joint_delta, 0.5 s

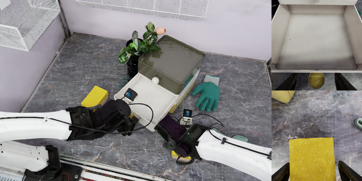R joints 57 81 41 -40 28 55, 201 -144 45, 48 -12 -87, -5 -99 12, 80. L joints -58 67 36 -14 -23 -21, 226 68 122, 68 -34 -65, -45 -89 0, 60. Camera -114 -21 765, 57 12 -81, 21 -98 1

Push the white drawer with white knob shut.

R507449616314511505500 L563670473925510620499
